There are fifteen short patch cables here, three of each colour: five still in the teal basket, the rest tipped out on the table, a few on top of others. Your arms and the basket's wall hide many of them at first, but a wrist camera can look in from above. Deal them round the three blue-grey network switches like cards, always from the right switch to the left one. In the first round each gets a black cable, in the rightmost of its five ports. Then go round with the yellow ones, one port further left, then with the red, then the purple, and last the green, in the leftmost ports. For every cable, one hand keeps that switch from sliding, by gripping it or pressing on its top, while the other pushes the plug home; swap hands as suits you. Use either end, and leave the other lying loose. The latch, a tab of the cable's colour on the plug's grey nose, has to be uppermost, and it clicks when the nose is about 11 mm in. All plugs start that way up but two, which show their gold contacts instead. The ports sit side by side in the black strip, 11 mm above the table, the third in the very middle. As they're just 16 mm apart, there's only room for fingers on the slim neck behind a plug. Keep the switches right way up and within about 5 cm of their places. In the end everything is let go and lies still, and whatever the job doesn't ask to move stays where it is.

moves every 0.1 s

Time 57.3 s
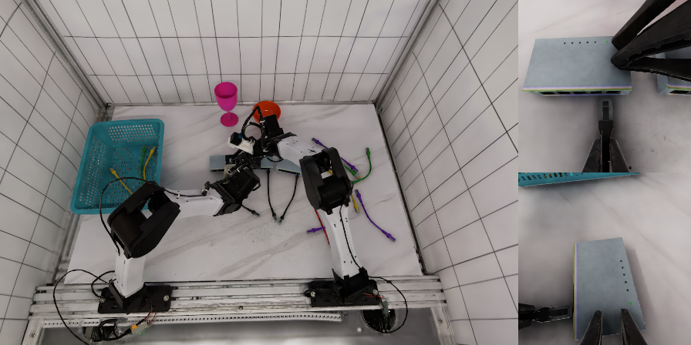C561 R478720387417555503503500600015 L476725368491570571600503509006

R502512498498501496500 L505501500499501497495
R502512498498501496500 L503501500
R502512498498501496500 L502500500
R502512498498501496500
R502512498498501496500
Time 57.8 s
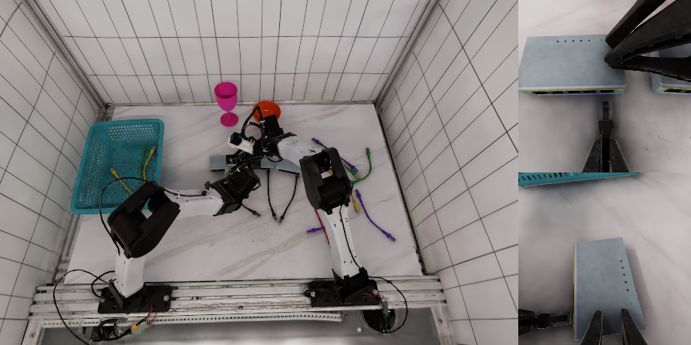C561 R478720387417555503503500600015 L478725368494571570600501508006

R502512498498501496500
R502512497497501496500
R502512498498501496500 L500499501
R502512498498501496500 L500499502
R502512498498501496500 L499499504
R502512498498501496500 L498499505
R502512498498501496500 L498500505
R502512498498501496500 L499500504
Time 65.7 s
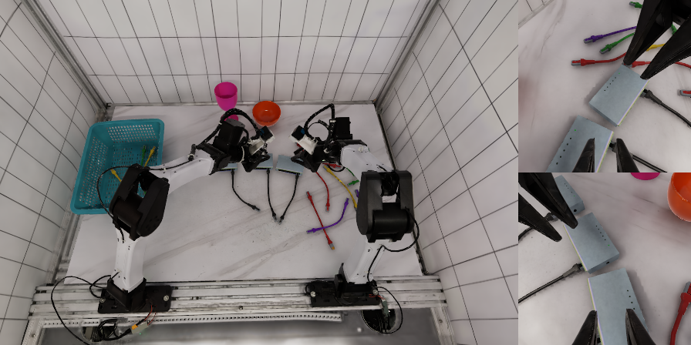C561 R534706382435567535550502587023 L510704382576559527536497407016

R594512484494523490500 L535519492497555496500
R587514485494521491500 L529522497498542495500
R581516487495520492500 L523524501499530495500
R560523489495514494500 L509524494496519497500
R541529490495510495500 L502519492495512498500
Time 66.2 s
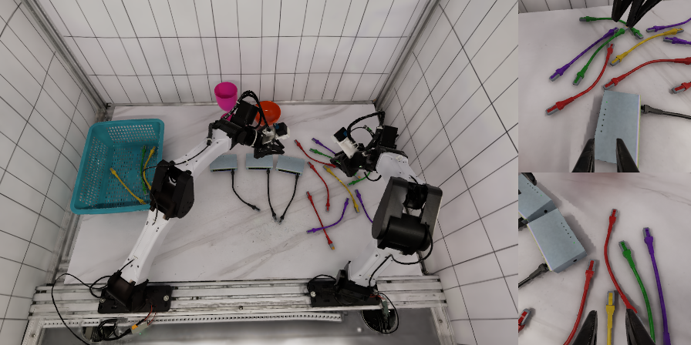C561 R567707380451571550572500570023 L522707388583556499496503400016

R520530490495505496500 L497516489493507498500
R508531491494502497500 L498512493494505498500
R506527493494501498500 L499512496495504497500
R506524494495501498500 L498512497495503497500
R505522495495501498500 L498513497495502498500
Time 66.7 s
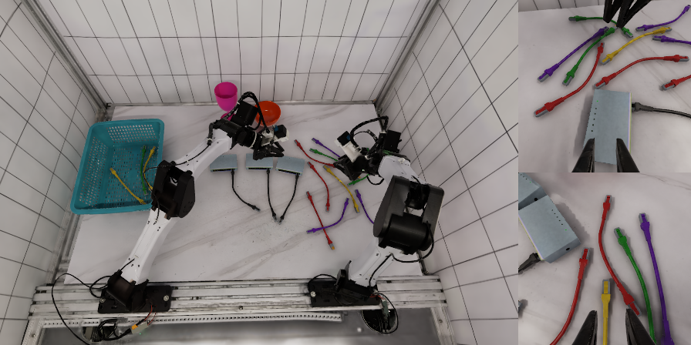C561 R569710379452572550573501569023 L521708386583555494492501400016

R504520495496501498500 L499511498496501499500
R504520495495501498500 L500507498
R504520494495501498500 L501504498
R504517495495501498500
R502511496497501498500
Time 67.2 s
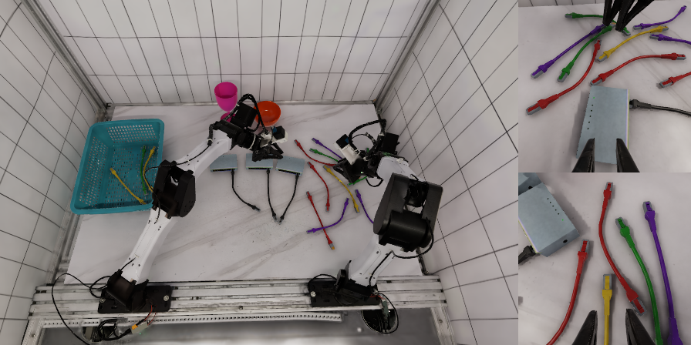C561 R569715378453575547573502568023 L521710385584554491491498400016

R502504498
hold
hold
hold
L501498501
R500498501
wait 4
L500498501
R498500503502500500500
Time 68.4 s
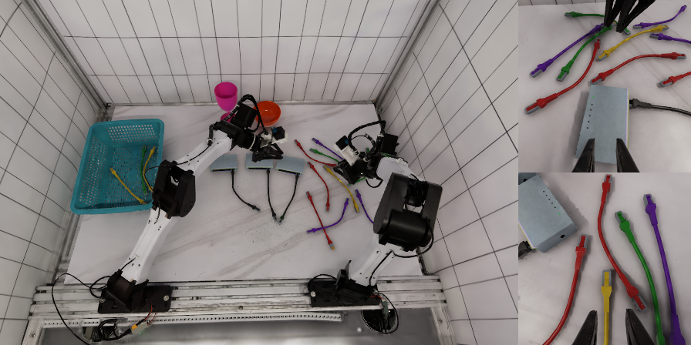C561 R570716377455576547573502568023 L521711385584554491491497400016

R497502506503501500500
R496510505503501500500
R496518504
R495525501
R495531500498500501500
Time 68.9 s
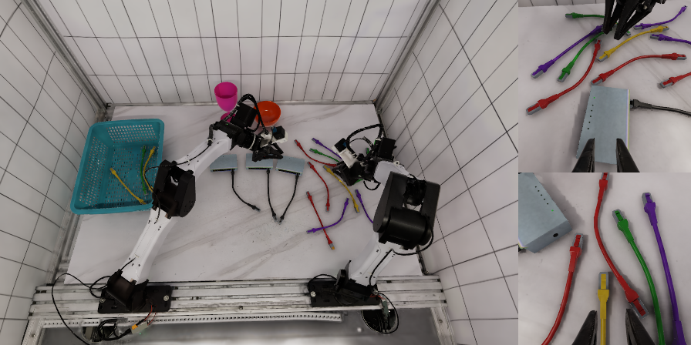C561 R569720378455574550574499568023 L521710386584554491491498400016

R496528498
R497521498497500501500
R497512499
R498508500
R497507499
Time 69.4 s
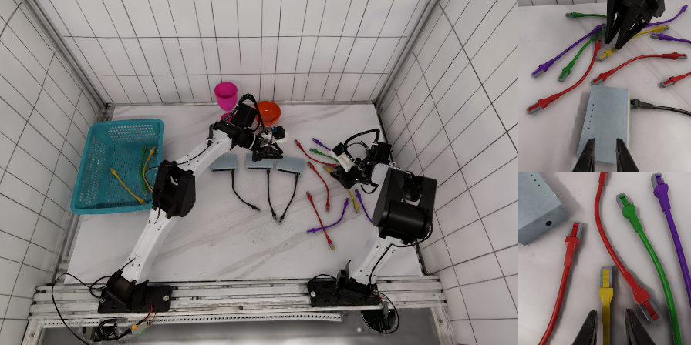C561 R569725378455575549574500568023 L521710386584554492491498400016

R497507499
R497507499
R497507498
R497506498
R498503499
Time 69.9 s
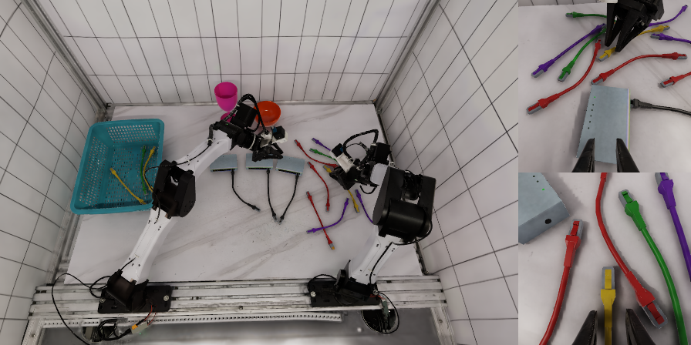C561 R568726377455575548573501568023 L521710386584554492491498400016

hold
hold
hold
hold
hold
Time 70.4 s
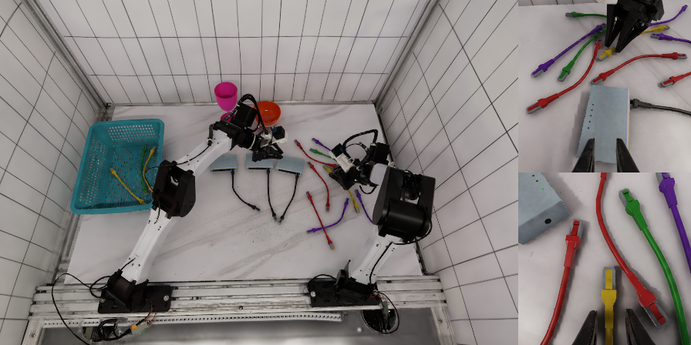C561 R568727377455575548574502568023 L521710386584554491491498400016

R500500499500500500476
R500500499500500500476
R500500500500500500491
R500500500500500500495
R500500499500500500495
R500501498499500500495 L500499501
R498495493496500501495 L501500502501499500500
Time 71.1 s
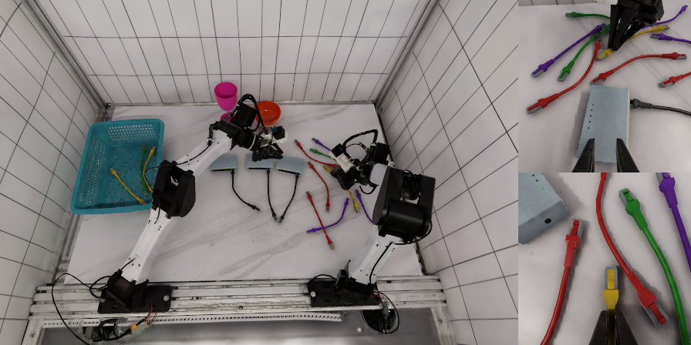C561 R568727377455575548574502568005 L521710386584554492491498400016

R497489489494500502495 L502502504
R496468487493501502495 L502507503
R497446488493501502495 L501510503501499499500
R500425500500507500495 L501515503
R503413511506512498495 L500520501
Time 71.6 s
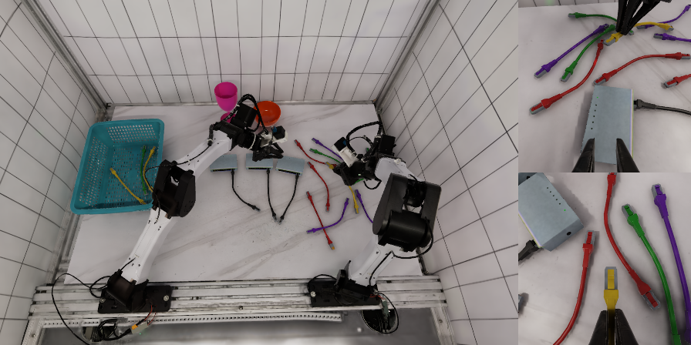C561 R568713376456577546576505565005 L521711387584554493492499400016

R492431500505523498495 L500519501
R483451488503531499495 L500520500
R470476470500538500495 L501520500
R467488463500542500495 L501522500
R469491463502546499495 L500523500
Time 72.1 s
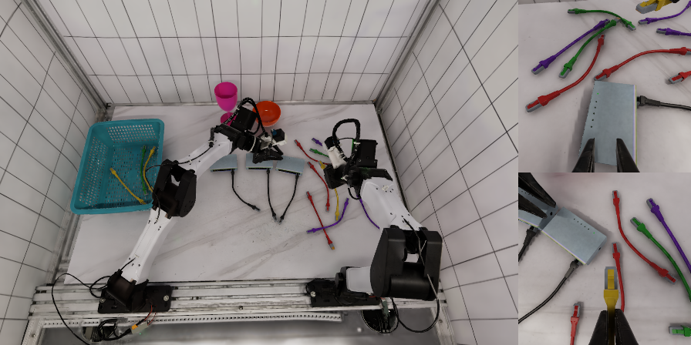C561 R554702364475579555592502539005 L521714387585553494492500400016

R472489465505548499495 L500525500
R474486467507549499495 L499529498
R475486466508550500495 L499531498
R469489473509543502495 L498530497497500502500
R463491479509537503495 L499528497497500502500
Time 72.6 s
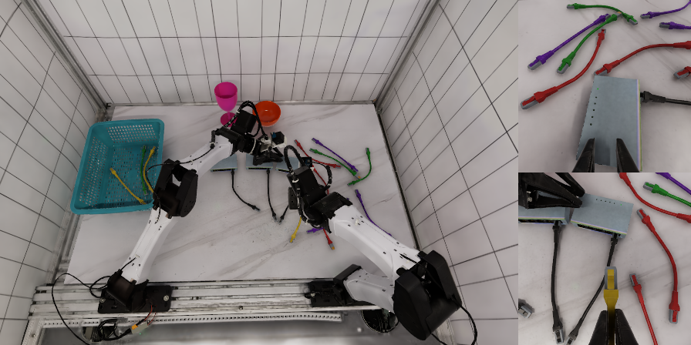C561 R532703346500579561600498502005 L521718387585553494492500400016

R468498502510526504495 L499525497497500502500
R472503522511518505495 L499521498
R493515536510513504495 L498518498
R503521545510509503495 L499516498
R510521543509507502495 L499516498
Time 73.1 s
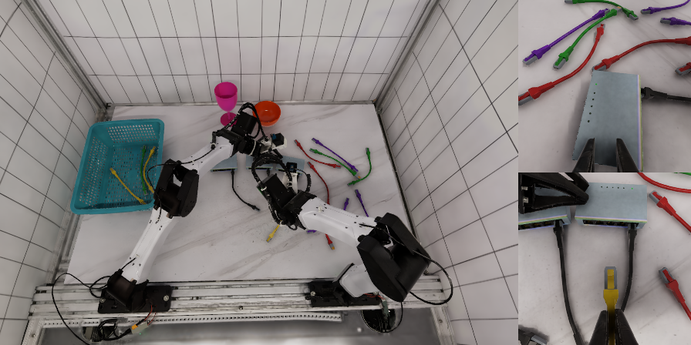C561 R525714351511578562599498485005 L521720387584553493492500400016

R514523536506506500495 L499516498
R508512524505503500495 L498516498
R503503517505501500495 L498514498
R501495512505500500495 L498514497
R500493510504500500495 L498513497
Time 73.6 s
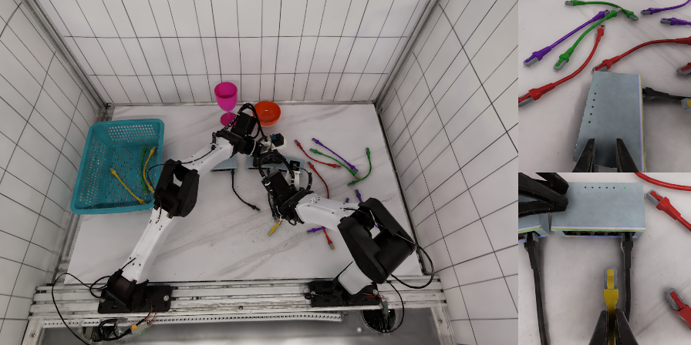C561 R527720357513577562598498482005 L521720387585552493492501400016

R502494508503500500495 L498513498498500502500
R502494507503501500495 L497513498498499503500
R502494507503501500495 L497513499498499503500
R502494507503501500495 L497512498498499503500
R502494506 L497512498498499504500
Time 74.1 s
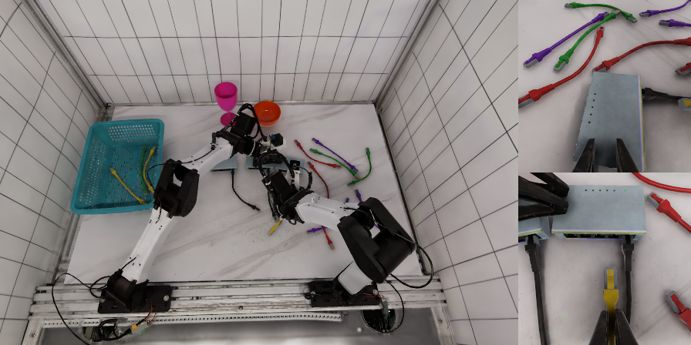C561 R527720357513577563598498482005 L521720387586551493491501400016

R502494505 L497512499498499504500
R501495503 L497512499498499504500
R501496503 L497511499499499503500
R500496502 L497511499499499504500
R500496502 L497511499499499504500
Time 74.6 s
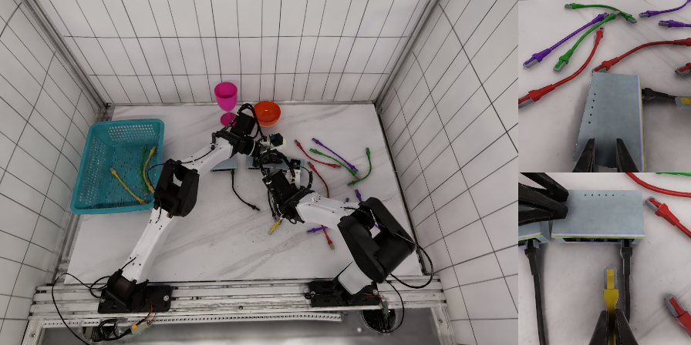C561 R528720358514576563598498481005 L521720387586550492491500400016

R500497502 L497511499499499504500
R499497501 L497511499499499504500
R499497501 L497511499499499504500
R499497501 L497511499499499504500
R499498501 L497511499499499504500
L497511499499499504500
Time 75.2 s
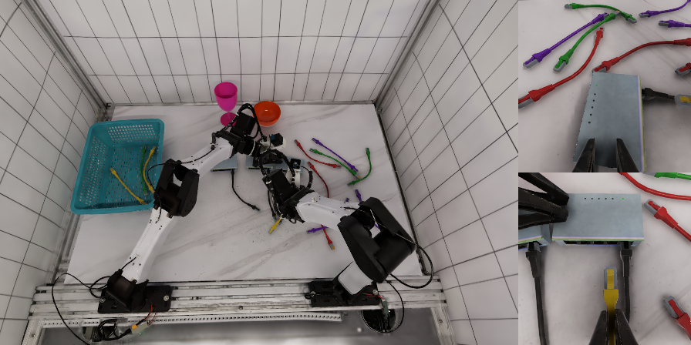C561 R528719358514576564598498481005 L521720387586550492491500400016

L497511499498499504500
L497511499499499504500
L497511499499499504500
R499500502 L497511499499499504500
R499501505501499501495 L497511499499499504500
R500505510 L497511499499499504500
R502510513501500501495 L497511499499499504500
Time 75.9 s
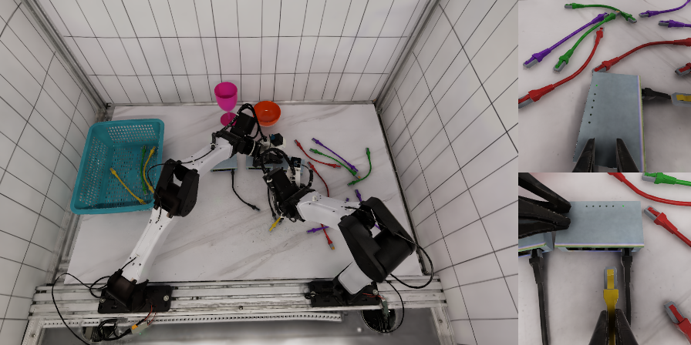C561 R528718360514574565598499480005 L521720387586550492491500400016

R503515514499500500495 L497511499499499504500
R503520513498500499495 L497511499499499504500
R502518509 L497511499499499504500
R501515505497499500495 L497511499499499504500
R498511502 L497511499499499504500
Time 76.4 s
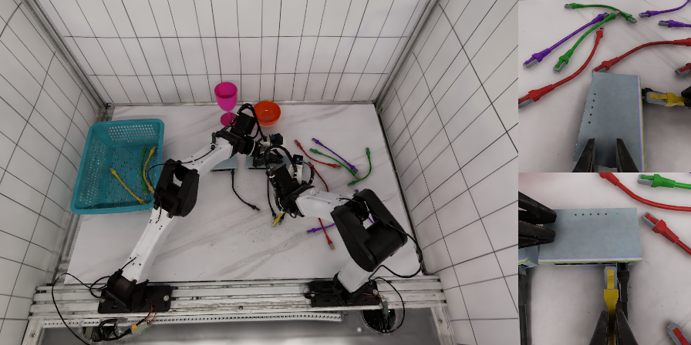C561 R530722365516574565598498478005 L521720387586550492491500400016

R498510501 L497511499499499504500
R497510499498498500495 L497511499499499504500
R498510498497498500495 L497511499499499504500
R498511498497498500495 L497511499499499504500
R498511497497498500495 L497511499499499504500
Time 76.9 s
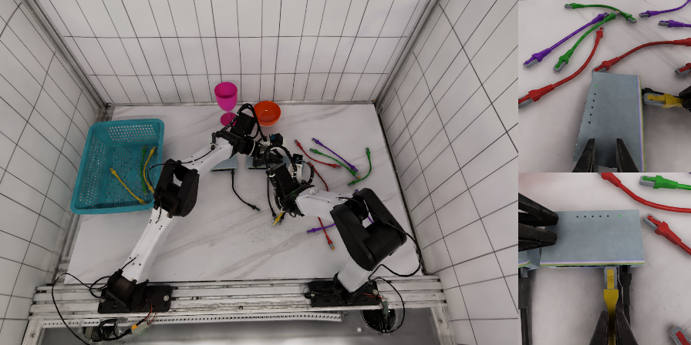C561 R530722365515574565598499478005 L521720387586550492491500400016

R499510498497499500495 L497511499499499504500
R499506498 L497511499499499504500
R500504499 L497511499499499504500
R500501499 L497511499499499504500
L497511499499499504500
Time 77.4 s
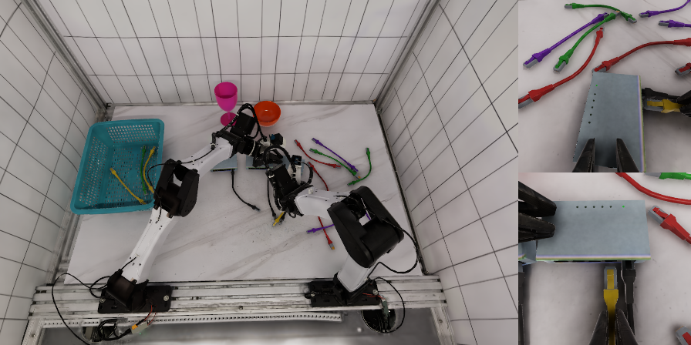C561 R530724365515576564598498479005 L521720387586550492491500400016

L497511499499499504500
L497511499499499504500
R501501501 L497511499499499504500
R501501502 L497511499499499504500
R501501504 L497511499499499504500
R502501505 L497511499499499504500
R501499506 L497511499499499504500
R500498506 L497511499499499504500
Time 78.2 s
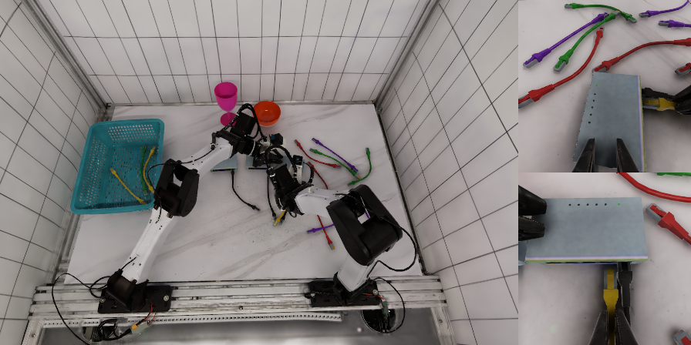C561 R531725365516576563598498479005 L521720387586550492491500400016

R499497506 L497511499499499504500
R498497505 L497511499499499504500
R498497504 L497511499499499504500
R498497504 L497511499499499504500
R498497504 L497511499499499504500
R498497503 L497511499499499504500
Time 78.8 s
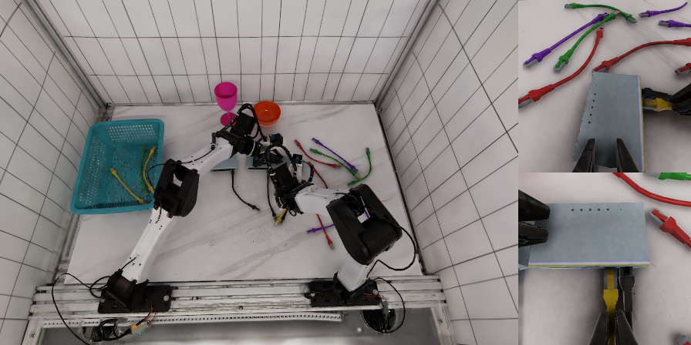C561 R530725366515576563598498479005 L521720387586550492491500400016

R499498502 L497511499499499504500
L497511499499499504500
L497511499499499504500
L497511499499499504500
L497511499499499504500
L497511499499499504500
L497511499499499504500
L497511499499499504500
L497511499499499504500
L497511499499499504500
R500500501 L497511499499499504500
R501500504 L497511499499499504500
R501500506 L497511499499499504500
R502500507 L497511499499499504500
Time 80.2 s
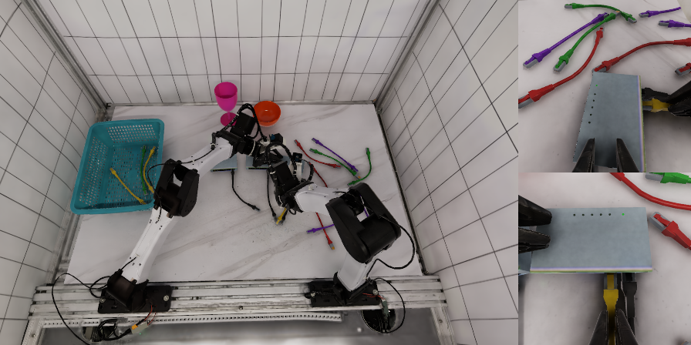C561 R530725367515576563598498479005 L521720387586550492491500400016

R502499507 L497511499499499504500
R501499506 L497511499499499504500
R501499505 L497511499499499504500
R501499503 L497511499499499504500
L497511499499499504500
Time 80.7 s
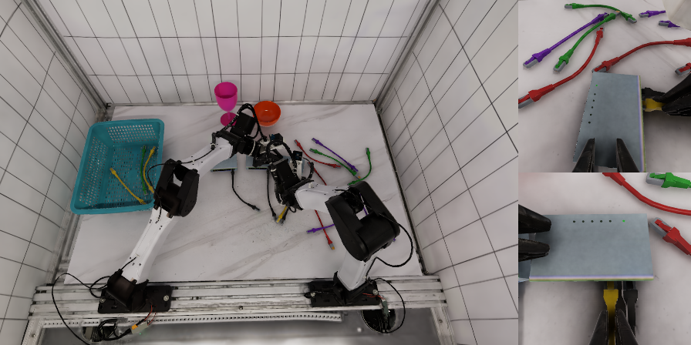C561 R531725369515576563598498479005 L521720387586550492491500400016

L497511499499499504500
L497511499499499504500
L497511499499499504500
L497511499499499504500
L497511499499499504500
L497511499499499504500
L497511499499499504500
L497511499499499504500
L497511499499499504500
L497511499499499504500
L497511499499499504500
R500500500501500500514 L497511499499499504500
R500500500501500500505 L497511499499499504500
L497511499499499504500
R501503495 L497511499498499504500
R501498494499500499500 L497505499499499503500
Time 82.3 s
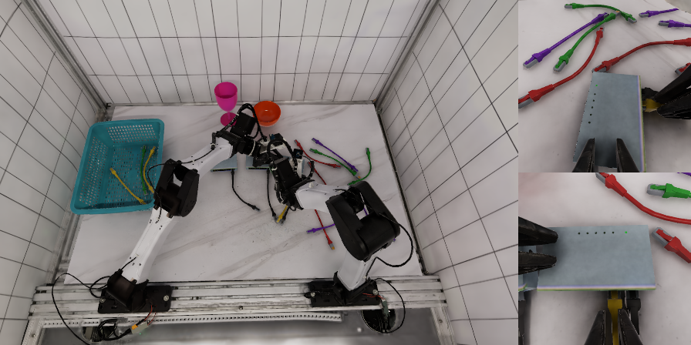C561 R530724371514574566598501479010 L521720387586550492491500400016

R501492495500500500500 L498498499499499503500
R500474498505500502500 L499482501502498502500
R498457500509500505500 L500466503504498500500
R497448501512500507500 L501460504505498499500
R498450502511500507500 L502453505506499498500
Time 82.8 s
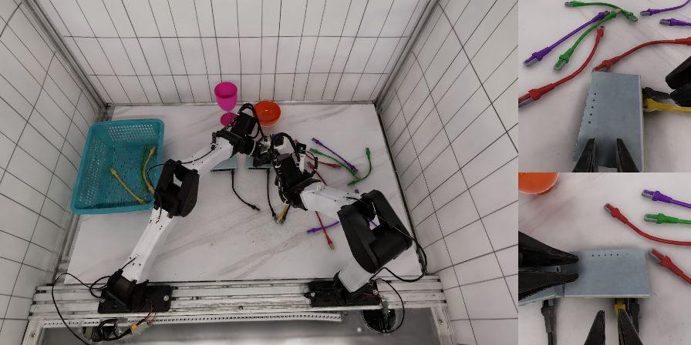C561 R529712373510568573597509479010 L521720387585552493492500400016

R500470499506500504500 L502453505506499497500
R501485497503500502500 L502454505506500497500
R500494496 L503454504506501495500
R500495495 L503454504506501495500
R500495495 L503454503506501494500
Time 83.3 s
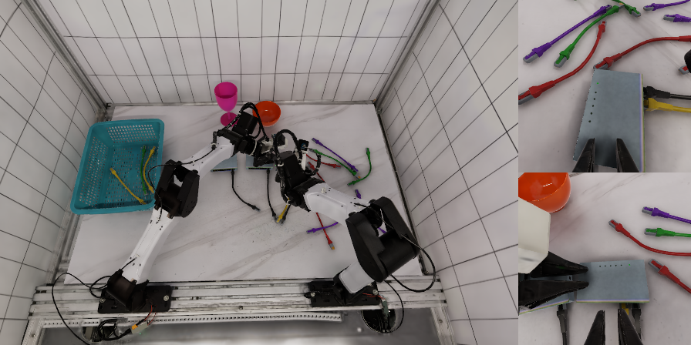C561 R529707373508565576597512480010 L521720387583555494493500400016

R500495496 L503454504506501493500
R501495496 L504455503506501493500
R501495496 L504457504506502493500
R501496496 L504462504506502493500
R501499497 L504474503504502495500
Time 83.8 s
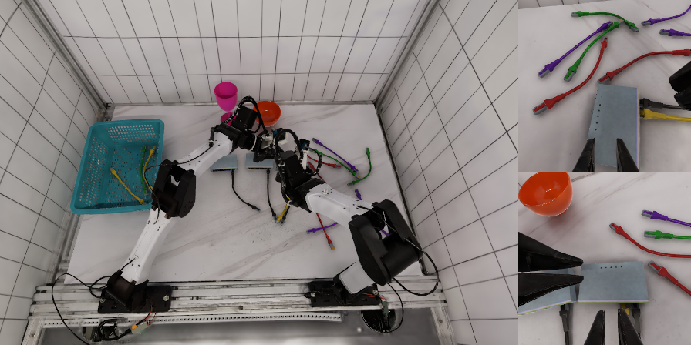C561 R529705373507564577597513480010 L522711387585553496493504400016

R496501499499495499500 L502488500502501496500
R491501501499491499500
R480499504500476498505 L497496496498501500500
R470498507501463498505 L494491493497500501500
R467498510502451497500 L489469493499499501500
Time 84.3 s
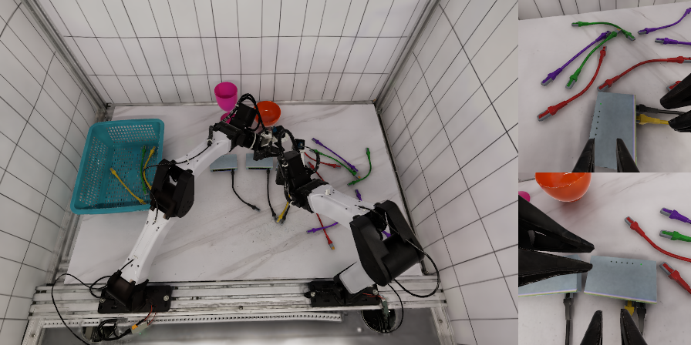C561 R526707373494566575600509499014 L522708387586551495492504400016

R464497512503444497500 L485447493502497500500
R463497511504439497500 L470443499504491500500
R461500510504436498500 L457452505504484500500
R460500510504435499500 L434480510500476504506
R461501506503434500500 L419502517497470506506
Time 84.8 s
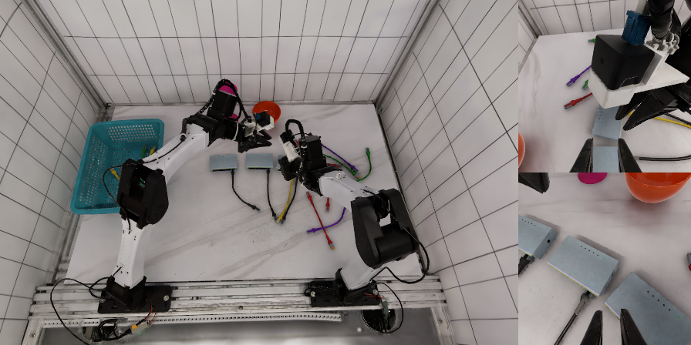C561 R519707380454567558581505559014 L506687384586550508506507400020

R464502506504437501500 L410514518495466508505
R467503506504439502500 L407515519495465508500
R473510507503451503500 L408510518497465508500
R478515508502462504500 L409506517497465507500
R484516499499475504500 L408507516497465507500
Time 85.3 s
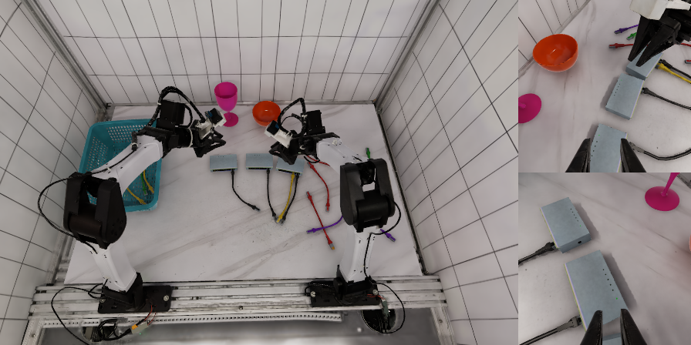C561 R511708390430565529537498593014 L468688387572559538546501411023

R489512495498484504500 L407509515495465506500
R492506492497490504500 L407511514494465506500
R493502495497493505500 L406512513493465506500
R494502497497495505500 L406513514494465505500
R495504497497496505500 L405513514495465505500
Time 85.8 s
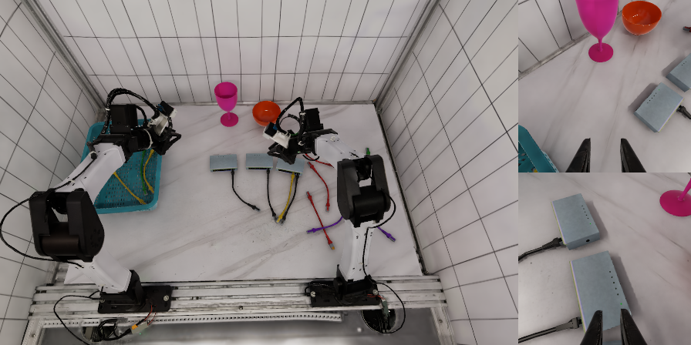C561 R510709389428565523529498596014 L430688391547564561579500439023

R495506497496496505500 L406525515496466504500
R495506497496497505500 L409534516497468503500
R496505497497497504500 L428551512497474503500
R497501497498498503500 L445566510496480502500
R498498499 L470574504493488501500
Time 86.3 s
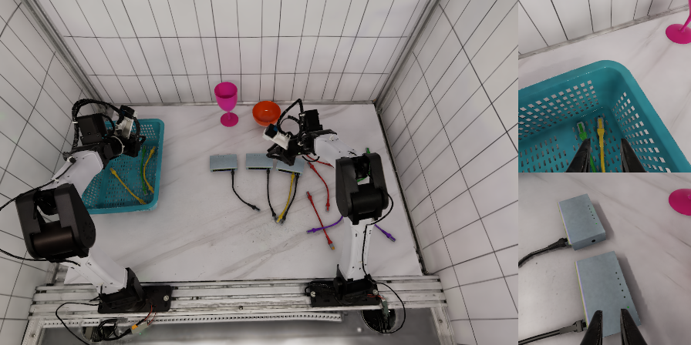C561 R509711388425563519526502596014 L401699394524566571595500468023

R499498500 L485570499492493501500
L492548499495496501500
L494531500497496502500
L493521502498496502500
L494520501498496502500
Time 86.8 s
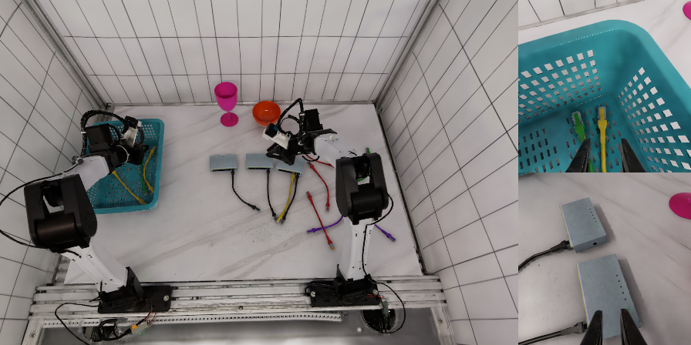C561 R509710388424562519526502597014 L399709393523568570595499470023

L495522499497497502500
L495523498496497502500
L495523497495497501500
L495523497495497501500
L496520497495497501500
